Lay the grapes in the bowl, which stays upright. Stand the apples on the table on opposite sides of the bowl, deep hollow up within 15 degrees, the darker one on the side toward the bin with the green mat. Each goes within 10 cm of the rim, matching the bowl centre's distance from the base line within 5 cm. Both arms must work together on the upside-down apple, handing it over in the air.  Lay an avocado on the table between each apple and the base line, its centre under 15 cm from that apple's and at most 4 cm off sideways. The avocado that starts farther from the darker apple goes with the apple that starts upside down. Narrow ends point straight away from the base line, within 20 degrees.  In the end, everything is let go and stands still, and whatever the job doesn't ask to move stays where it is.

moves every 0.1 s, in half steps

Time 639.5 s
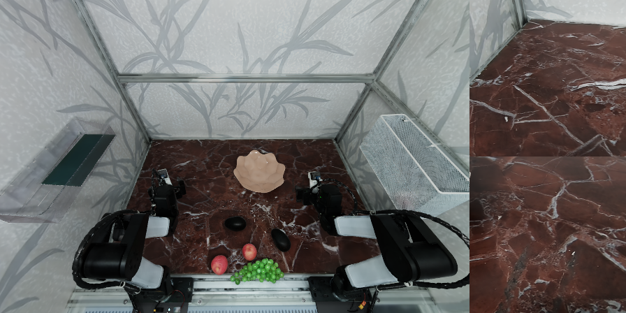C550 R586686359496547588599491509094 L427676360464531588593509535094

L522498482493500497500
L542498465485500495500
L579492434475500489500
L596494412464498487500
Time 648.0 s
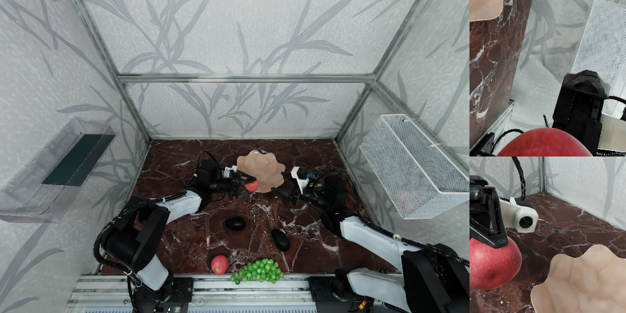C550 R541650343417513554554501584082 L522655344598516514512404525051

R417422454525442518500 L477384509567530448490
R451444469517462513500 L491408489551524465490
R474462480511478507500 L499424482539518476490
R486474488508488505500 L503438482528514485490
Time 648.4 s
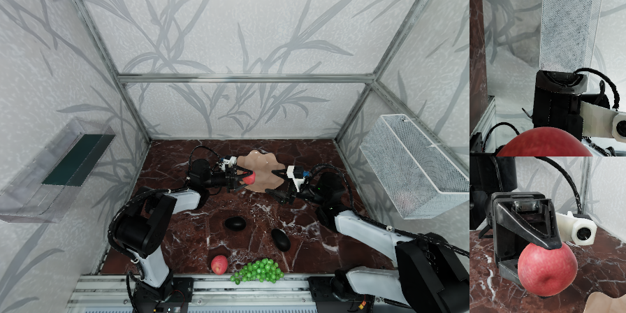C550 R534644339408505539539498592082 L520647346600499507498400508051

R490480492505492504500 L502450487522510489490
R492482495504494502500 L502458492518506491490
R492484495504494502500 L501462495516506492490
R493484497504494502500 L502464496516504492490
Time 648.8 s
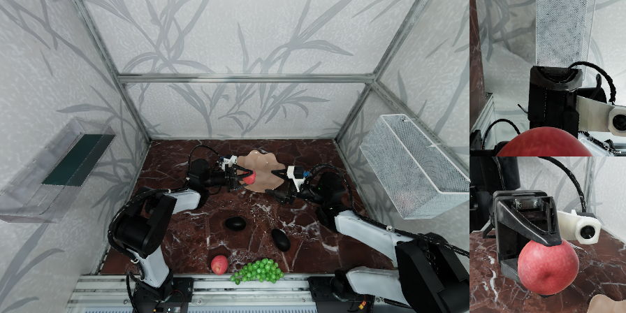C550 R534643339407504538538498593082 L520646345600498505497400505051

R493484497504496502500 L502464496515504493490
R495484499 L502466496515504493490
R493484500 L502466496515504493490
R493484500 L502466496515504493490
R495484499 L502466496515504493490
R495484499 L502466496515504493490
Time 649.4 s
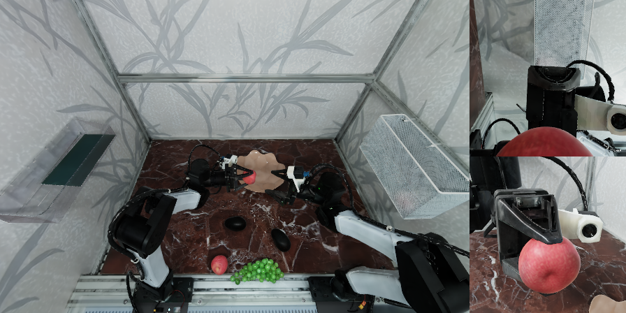C550 R534643339407504537537498593082 L520645345600497505497400504051

R493484500 L501470497513502495490
R493484500 L501480497509502495490
R495484499 L501486497
R495484499 L501490497
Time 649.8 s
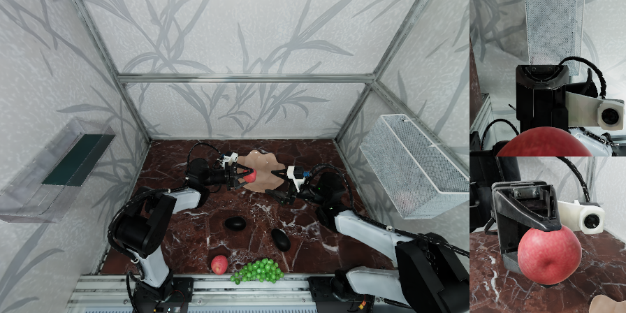C550 R534643339407504537537498593082 L520642345600494504494400500051

R495484499 L502494499
R493484500 L500494500
R493484500 L500496500
R495486499
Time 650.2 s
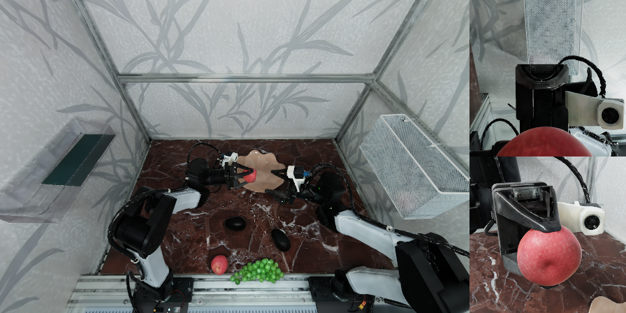C550 R534643339407504537537497593082 L520642345600494503494400499051

R495488499
R495490499
R495490499
R495490499
R474490507
R454492516
R424494529
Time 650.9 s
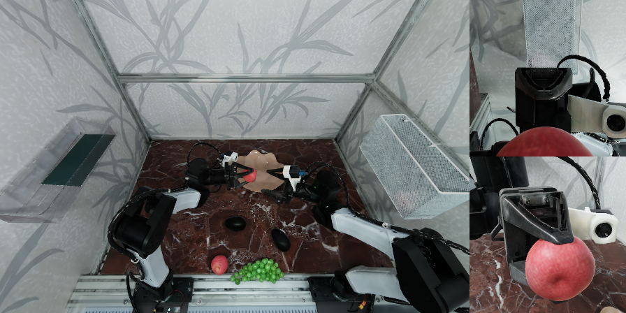C550 R528642339406503533533497594082 L520641345600494503494400499051

R412498544
R424496544501506502500
R442494539503510501500
R462492534503510501500
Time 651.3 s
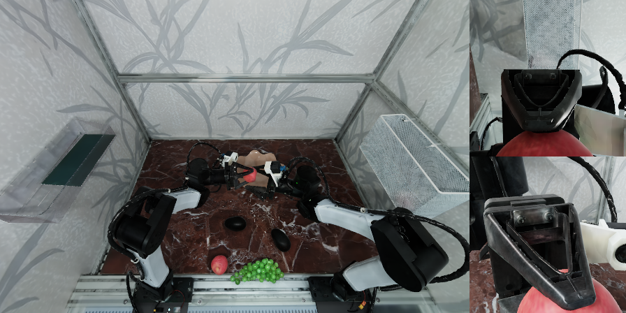C550 R515643343405504532532497595082 L520641345600494503494400499051

R466492530503510501500
R481496523501508502500
R491500517500508500500
R500500512500506500460
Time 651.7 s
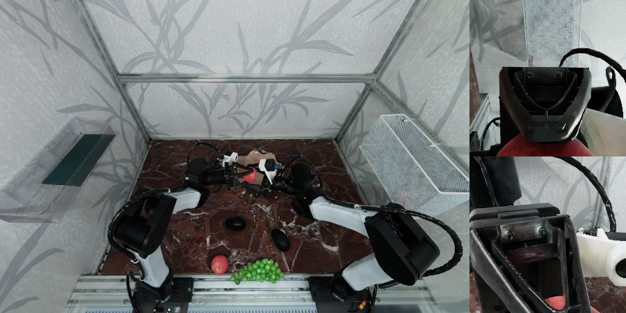C550 R512642345406503534534496594072 L520641344600494503494400499051

R499498510500504500460
R500498507501502502476
R497498502500500500486
R497498502500500500486
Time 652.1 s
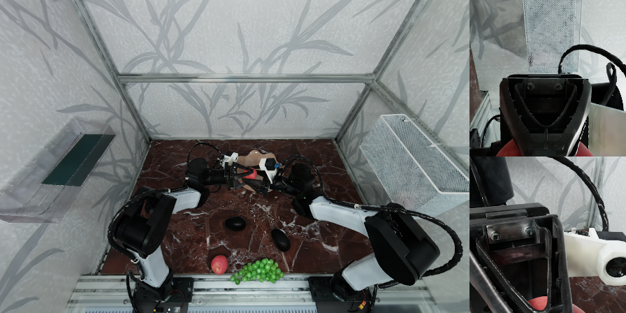C550 R513642346407504536536496593052 L520641344600494502494400499051

R497498502500500500486
R497498502
R497498502
R497498502
R497498502
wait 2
L501500502500498500529
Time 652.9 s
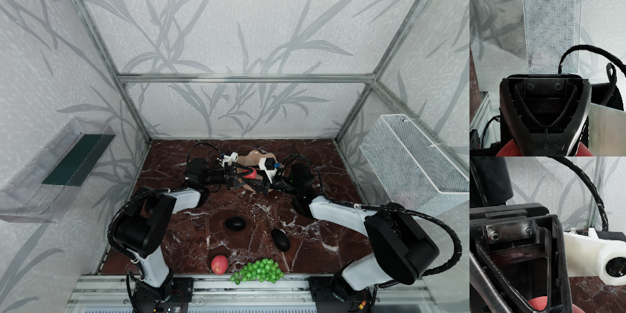C550 R512642347407504536536496593052 L520641344600494503494400499055

L501500502500498500529
L500500500500500500520
R503504501 L500502496
R504506502 L501502495
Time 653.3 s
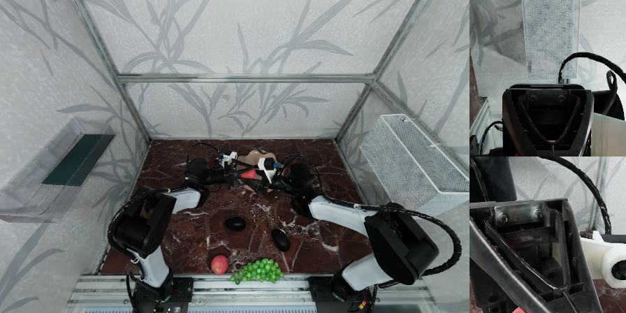C550 R511641346406503535535496594052 L520641346600493505493400499079

R504504502 L500502493
R504504502 L500502493
R504504502 L500502493
R523484496 L474504492
R544464488 L447506490
R573440501498508489490 L440522462517506513507
R597422514498512478490 L442538427532506523507
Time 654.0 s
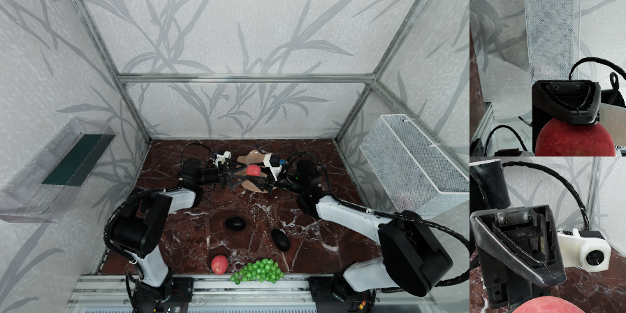C550 R518635347408504538538496592052 L513643347599495509496400496084

R601446556494520455490 L481544390552516536509
R595482588486526434490 L509554375565520542505
R593540593474522418490 L522570373565528550500
R601588586462520406490 L516592371561532554500
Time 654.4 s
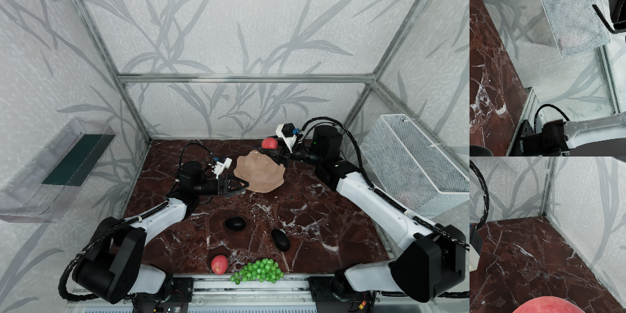C550 R532619364417524551548481586052 L514643330599511503512408462091

R616624568454514400490 L502598380556534558500
R624630547451506399490 L493590380556536558500
R628634523450494402490 L486576380558544554500
R632636507448486403490 L479564380559548551500
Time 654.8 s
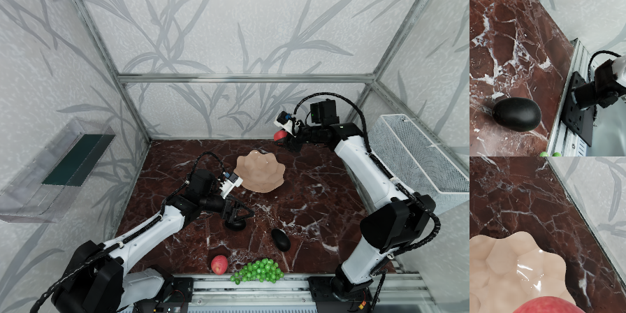C550 R548630380441564550544473586052 L515654313592538495525429434091

R633658488443478408490 L470558385556554550500
R633672474440472415490 L464556386552558548500
R625686455439466425490 L456552389548562546500
R618684448440464436490 L450550390545566543500
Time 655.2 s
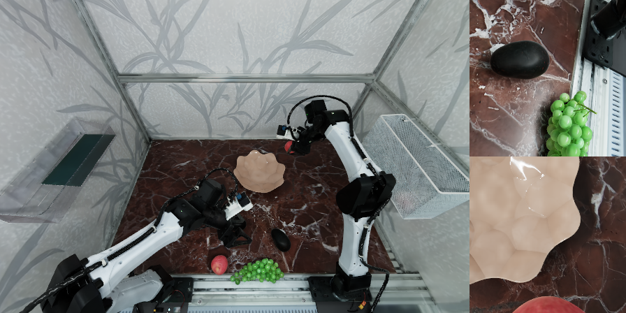C550 R566655384469591527525481595052 L512660298578561486517457411091

R602672448445464447490 L448552391544568541500
R589654458453466456490 L452554393541568541500
R564636466465472469490 L468562416527552530500
R547622469476480479490 L485568444515532521500
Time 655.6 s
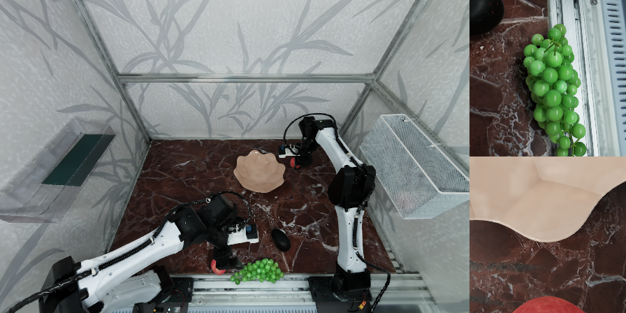C550 R577679381486599505510497599052 L509667284560577479494479403091

R529604471484486489490 L490554468504516511500
R519592481490490495490 L490540480498508508500
R514556489495494496490 L495520484497506502500
R513532490 L495514484494506501500
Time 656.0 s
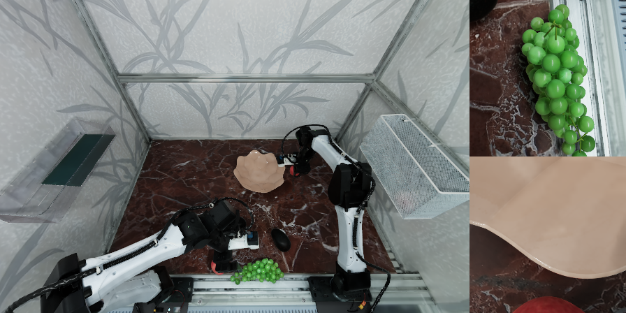C550 R578691380490599502506499600052 L508671284557580482492483402091

R512520486493498500490 L493514481492506502500
R510516478490498499490 L492514479490506503500
R510516473488498500490 L493514476489506502500
R510516470487498498490 L493514476489506502500
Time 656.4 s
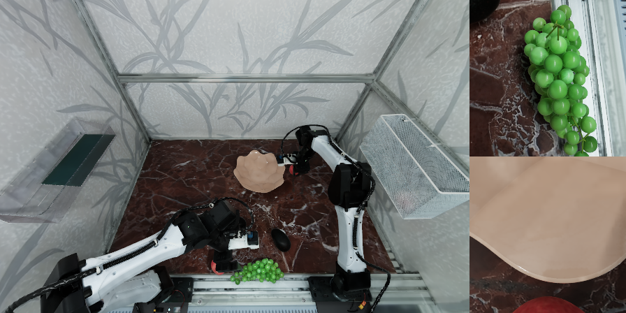C550 R578691382490599504506496600052 L508671284557580482492483402091

R510516470486498499490 L493514476489506502500
R512514469486498499490 L493514476489506502500
R510514470486498499490 L493514476489506502500
R510514470486498499490 L491516477489506502500
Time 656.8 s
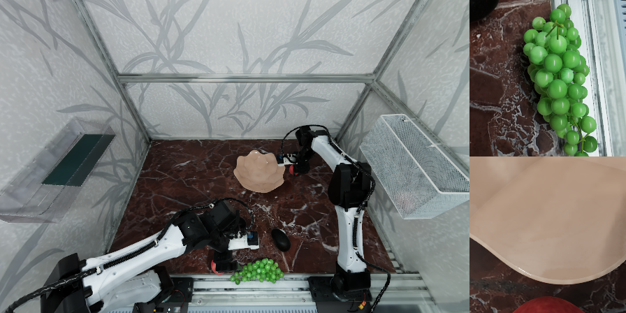C550 R579691382490599504506496600052 L508672283557580482492483402091

R512514469486498499490 L494512478489506502500
R509514469486496499490 L496506481491506501500
R509514469486498499490 L498502485493506500500
R510514470486498499490 L498502485493506500500
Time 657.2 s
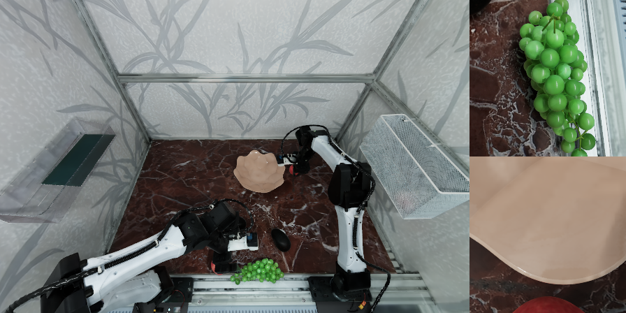C550 R579691382490599504506496600052 L507673283556580481492482402091

R511514468486498499490 L498502485493506500500
R510514470486498499490 L498502485493506500500
R509514469486498499490 L498502485493504500500
R510514470486498499490 L498502485493504500500
R509514469486498499490 L498502485491504501500
R512514469486498499490 L498502485491504501500
R509514469486498499490 L498502485491504501500
R509514469486498499490 L498502485493504500500
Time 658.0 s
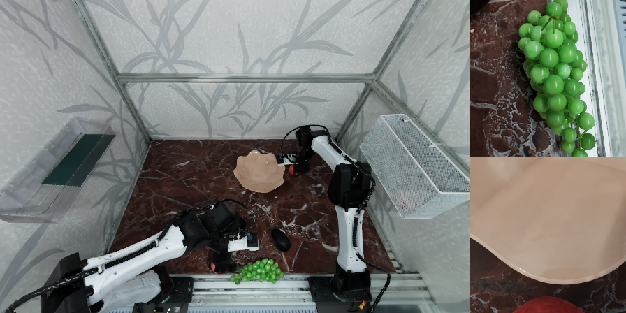C550 R579691382490599504506496600052 L507673283556580481491482402091

R510514470486498499490 L498500485493504500500
R510514470486498499490 L497502488493504500500
R509514469486498499490 L497502488493504500500
R510514470486498499490 L497502488493502500500
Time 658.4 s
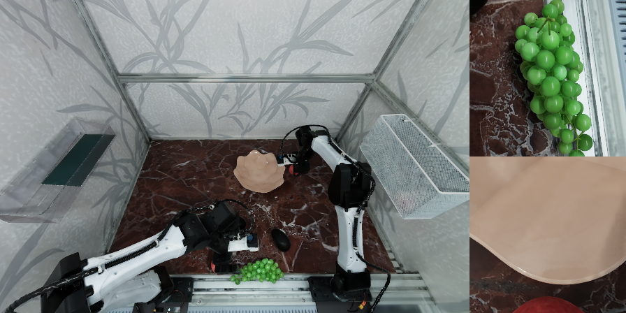C550 R579691382490599504506496600052 L508672282557580480491482402091

R511514468486498499490 L497502490494502501500
R509514469486498499490 L497502490494502501500
R509514469486498499490 L509510480502496508500
R509514469486498499490 L523516472513490513500
R512514469486498499490 L545538466525480522500
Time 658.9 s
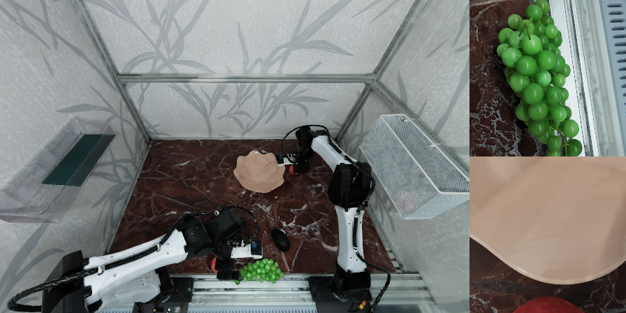C550 R579691381490599504506496600052 L510674277553582480488485402091

R510514470486498499490 L561556477535466528500
R510514470486498499490 L561576501530464522500
R509514472487498501490 L558580526522466510500
R509514472488498500490 L554564542517470497500
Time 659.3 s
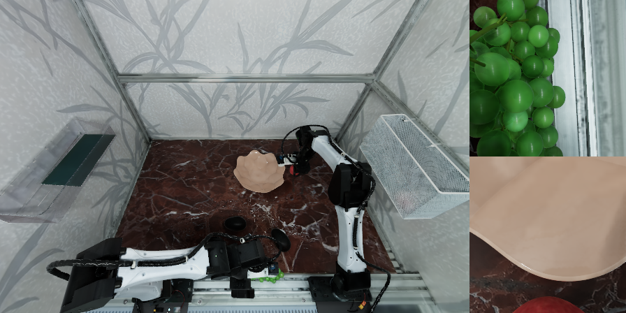C550 R579691381490599504506497600052 L518687272542591494496496400091

R509514472488498500490 L548556534510480494500
R507512473488498500490 L542544524507486491500
R505506478491498501490 L537534515505490492500
R507506480491498501490 L525520511505492492500
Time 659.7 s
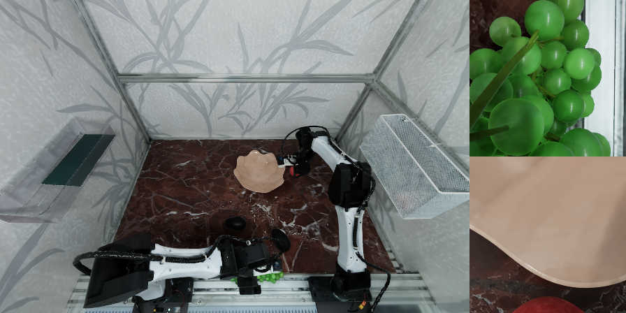C550 R579692380490599502506498600052 L523695274543590499501498400091

R507506480491498501490 L517508509503494493500
R507506480491498501490 L508502509502494496460
R507506480491498501490 L504502507502494499460
R507506480491498501490 L500504507502494499460
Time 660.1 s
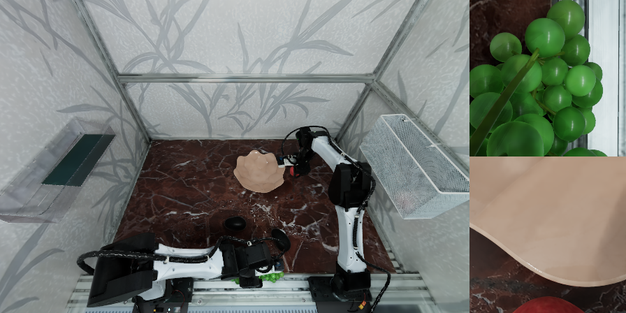C550 R579692380490599502505498600052 L524695275545589500501499400058

R507504480491498501490 L499504505500496500460
R503504482491500501490 L499504505500496500460
R501504486494500501490 L499504505500496500460
R497502490 L499504505500496500460
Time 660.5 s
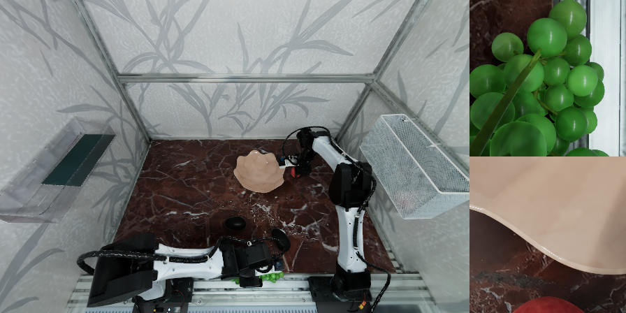C550 R580693379490600500505501600052 L524695275545589500501499400057

R498504492 L499504505
R498502492 L499504505
R498502492 L499504505
R497502495 L499504505
R497500495 L500476504
R497500495 L499448503
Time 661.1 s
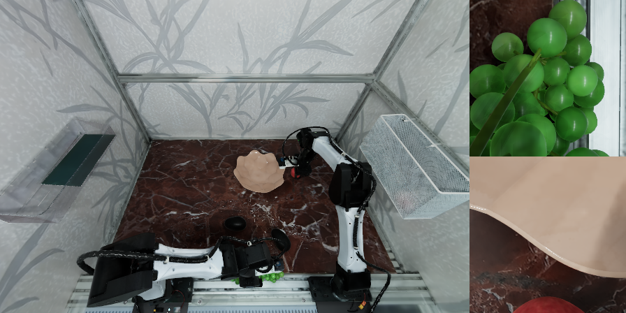C550 R580693378490600499505501600052 L524695275544590500501499400057

R497500495 L502410522502492499490
R497500495 L509374546502488496490
R497500495 L518368592505478492490
R497500495 L513382623503474493490
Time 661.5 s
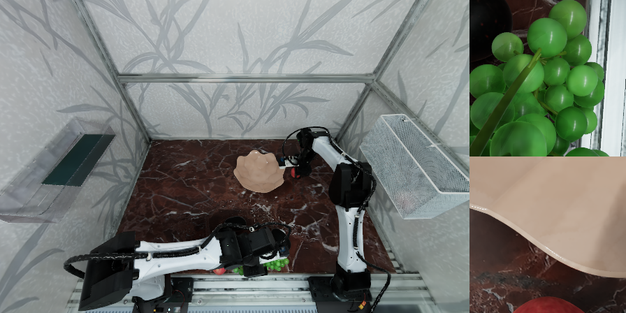C550 R580693378490600499505501600052 L527679284547588505511500401057

R497500495 L505412640503472498490
R498500497 L504430642502474499490
R500510496 L509448644500476500490
R503520493 L513454646501476497490
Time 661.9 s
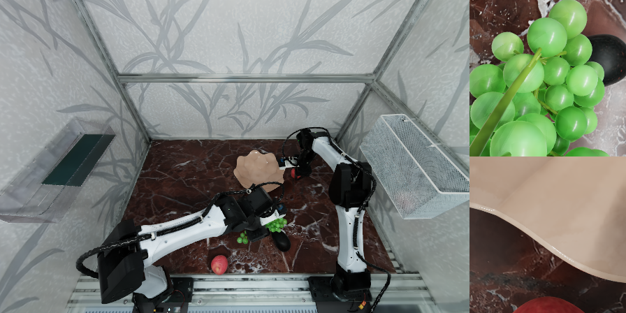C550 R580694377490599497505504600052 L529669310546588516530501405057

R506526494 L518460650501476495490
R508522502 L520464654502476492490
R505506513510500501490 L521470655502476492490
R501494518510500501490 L523474659504474491490
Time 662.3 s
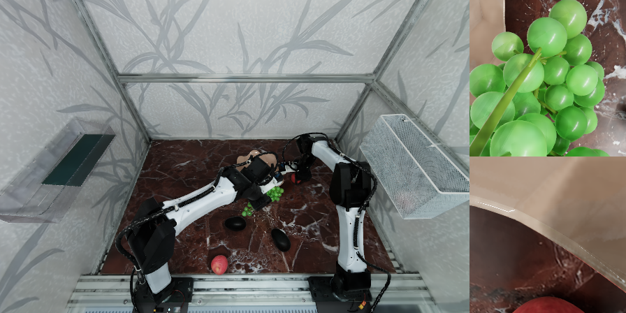C550 R581699374490599494505507600052 L532666337544586524546501411057

R501488518510500501530 L523478659504474491490
R501486518510500501530 L523484659504472491490
R500486516509500499521 L520492661502470492490
R499486514509500499500 L517498660502468492490
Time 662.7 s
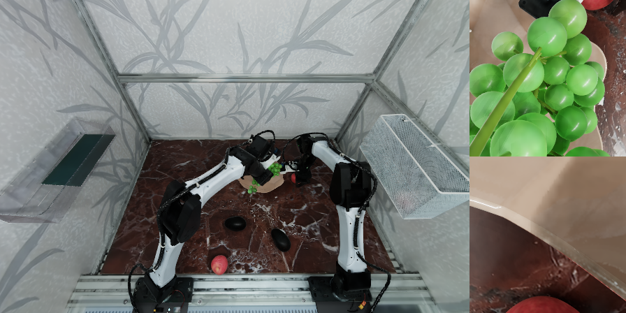C550 R581699374490599495505506600081 L536667364543584532559501419057

R501458513509500499500 L510518641501470495490
R505428513509500499500 L503536622501472495490
R501390497510506501500 L497550569499480498490
R497358483510512501500 L496554535500488500490
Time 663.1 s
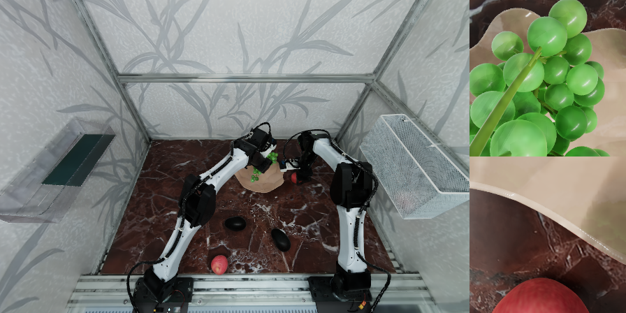C550 R582693374490599495506505600081 L537676381540584537569499427057

R481350434509528504505 L498526513502494499490
R465354402510542505505 L504500514507496496490
R452378366507556508505 L508482516508496493490
R434402360508562509500 L508480516508498493490
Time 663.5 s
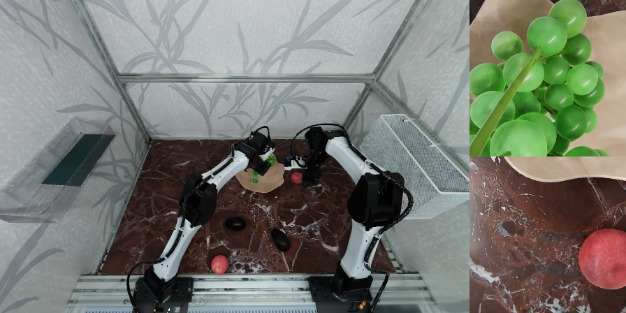C550 R578673357489599500523503597087 L537680381539585536569499428057

R428432361509566511500 L505482513507498496490
R431452366512570512500 L503482512507498496490
R432466368514574512500 L503482512507498496490
R432472368516576511500 L504484511507498496490
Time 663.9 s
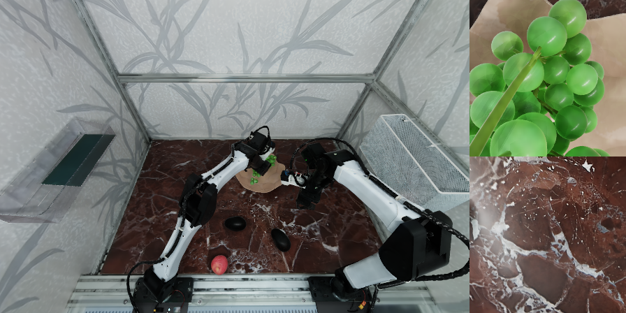C550 R567666329487599504549503587088 L537680382539584536569499428057

R433484370516576511500 L502482511507498496490
R438494374516580511500 L502482511507498496490
R444512384515580510500 L502480511507498496490
R448524394515580510500 L504474511507498496490
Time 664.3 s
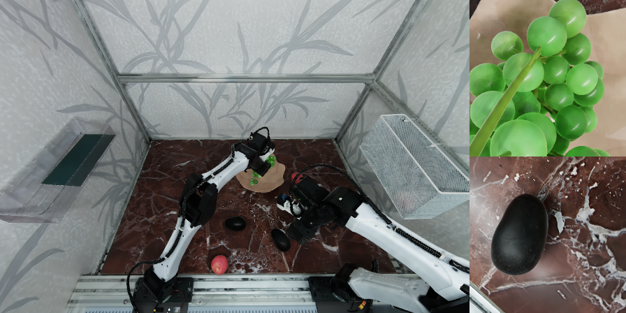C550 R557668302487599510569502572088 L537681381539585536569499428057

R463540445514568508500 L504472511507498496490
R475552494514556508500 L504472511507498496490
R484534531515544510500 L504472511507498496490
R482510536518528510500 L504472511507498496490
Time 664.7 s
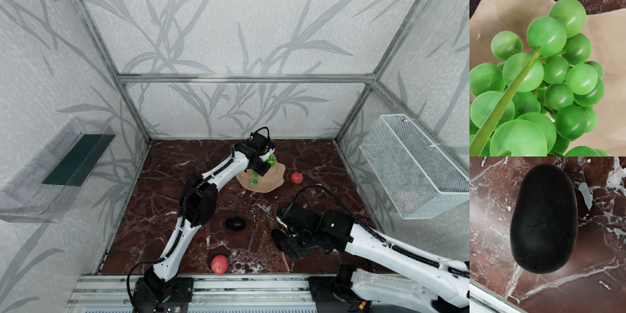C550 R555676294492599512582500557088 L537681381539585536569499428057

R479490536516518511500 L504472511507498496490
R483488529515512510500 L504472511507498496490
R487490524514508508500 L503476510507498496490
R488490523513506506500 L502482508
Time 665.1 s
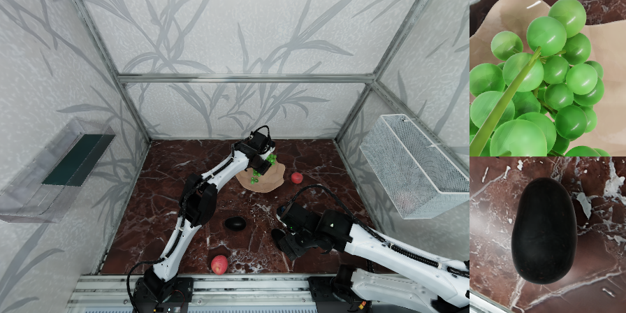C550 R554676295490598514584501554088 L537680382539584538570499429057

R490490522513506506500 L500486504
R490490522512506504500 L502488503
R490490522512506504500 L502488503
R490490522512506504500 L502486503
R490490522512506504500 L502488503
R490490522512506504500 L502488503
R490490522512506504500 L502488503
R490490522512506504500 L502488503
R491490520512506504500 L502488503
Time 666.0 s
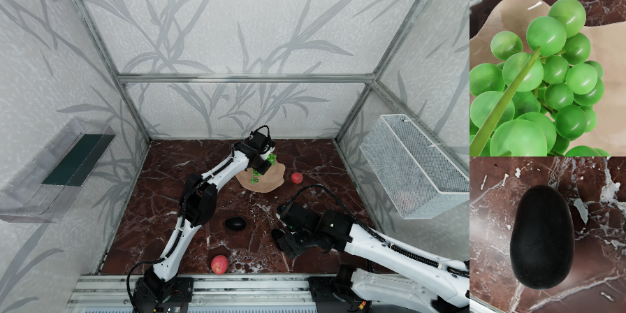C550 R554676297490598517585500552088 L537679383539584538570500429057

R492492514509504504500 L501488502
R495494508507502503500 L501488502
R496494505 L500490500
R497494502 L500490500
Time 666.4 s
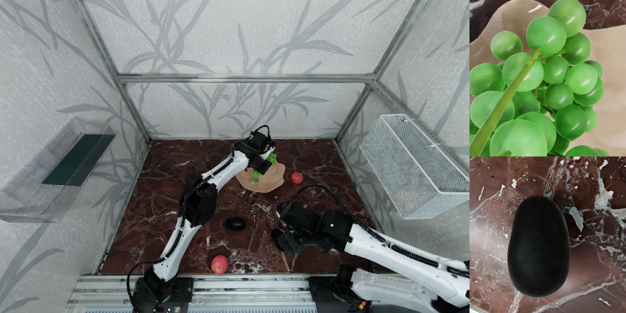C550 R553676298490598520586499551088 L538679383540583539570500429057

R497494502 L500490500
R497494502 L500490500
R496494500 L500490500
R496494500 L500490500
R496496500 L500490500
R496496500 L500490500
R489516504 L497502499
R479538508 L497514499
R473570514501502502500 L495526499
R466592518 L491532496
